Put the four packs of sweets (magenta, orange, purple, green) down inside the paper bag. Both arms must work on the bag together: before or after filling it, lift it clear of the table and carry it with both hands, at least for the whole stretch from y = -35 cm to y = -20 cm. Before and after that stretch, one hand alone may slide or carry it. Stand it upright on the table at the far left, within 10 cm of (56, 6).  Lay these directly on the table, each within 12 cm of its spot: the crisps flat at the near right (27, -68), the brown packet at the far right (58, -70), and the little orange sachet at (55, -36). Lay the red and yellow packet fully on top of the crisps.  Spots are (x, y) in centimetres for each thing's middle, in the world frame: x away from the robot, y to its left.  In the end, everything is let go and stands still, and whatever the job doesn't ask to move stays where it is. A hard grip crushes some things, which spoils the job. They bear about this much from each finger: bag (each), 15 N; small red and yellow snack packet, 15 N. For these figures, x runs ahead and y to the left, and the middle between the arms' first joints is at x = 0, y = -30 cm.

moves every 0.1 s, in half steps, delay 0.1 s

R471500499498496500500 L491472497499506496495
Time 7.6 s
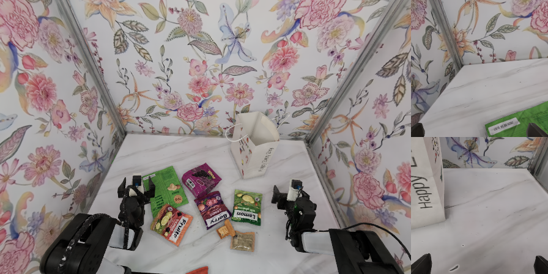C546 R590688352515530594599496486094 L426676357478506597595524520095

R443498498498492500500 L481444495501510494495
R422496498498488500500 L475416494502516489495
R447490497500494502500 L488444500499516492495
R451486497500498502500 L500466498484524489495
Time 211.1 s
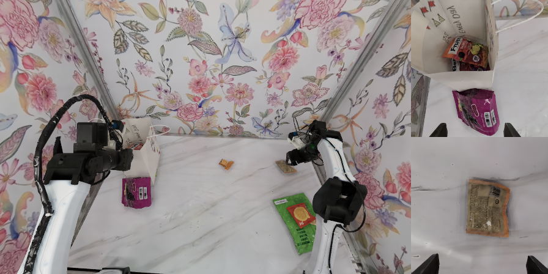C546 R607682383491596527595501531080 L428628350499574567599508493053

L496468511512498500500
L495470509512498500500
L497472509512498500508
L495472509512498500500
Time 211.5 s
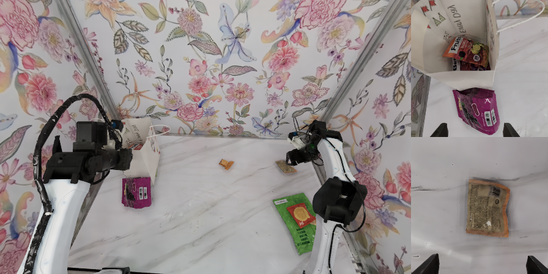C546 R607682383491596527595501531080 L428628350498574568599508494051

L497474509512498500500
L497478509510500500500
L499482506508500499500
L499488504506500499500
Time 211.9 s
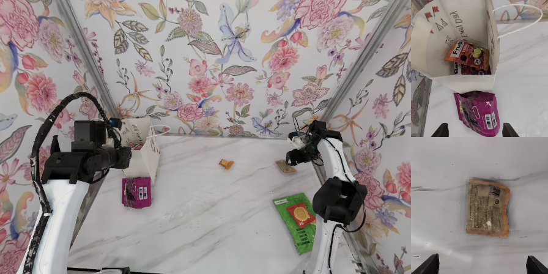C546 R607682383491596527595501531080 L428625351498571570599508494050

L500492502
hold
hold
hold
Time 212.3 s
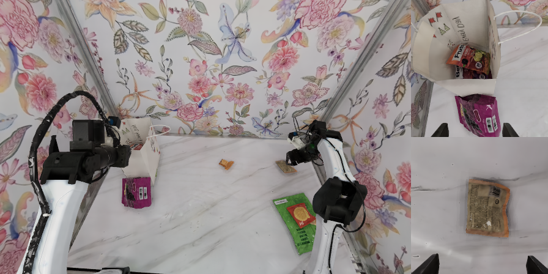C546 R607682383491596527595501531080 L427625352498570571599509495050

hold
L497510494499494492530
L493518495495486485530
L488532492493478473517
L486548492490472465500
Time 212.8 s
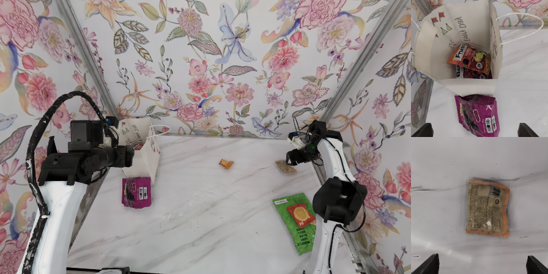C546 R607682383490596527595501531080 L426624351497570572600504500079

L486562490487468460500
L486564490486466458500
L488566490488464455500
L488568490488464455500
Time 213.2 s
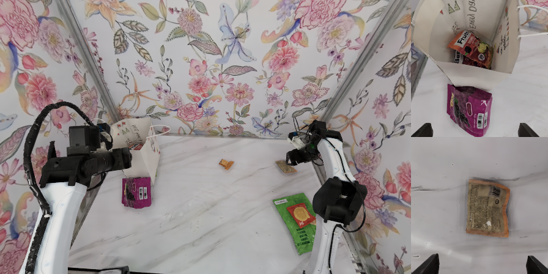C546 R607682383490596527595501531080 L422633350498574567598487517079

L488570490488464453500
L486570490490464453500
L488572490490464453500
L490572490490464455500
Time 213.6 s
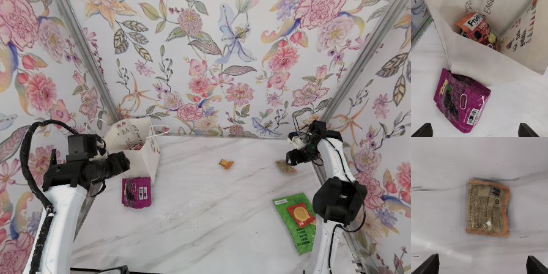C546 R607682383491596527595501531080 L419644347502578562588469537079

L490572490490464455500
L490572490490464455500
L490574490490464455500
L492574489492464455500
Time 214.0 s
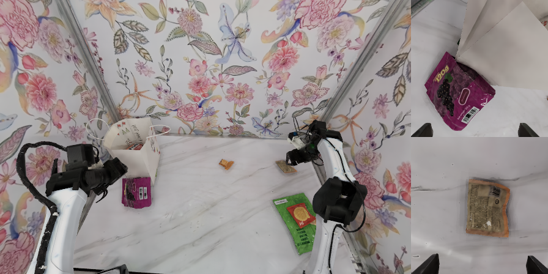C546 R607682383491596527595501531080 L415654346506580559571455554079

L492572491492464455500
L492570491492464455500
L493568495492466455500
L493572495490466453500
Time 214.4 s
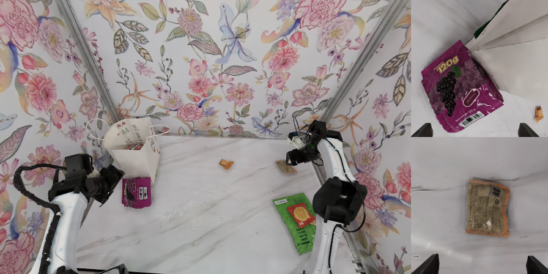C546 R607682383490596527595501531080 L412664344511580558550445567079

L495574497488466453500
L498572498488466453500
L504556497489476463500
L504548499490478467500
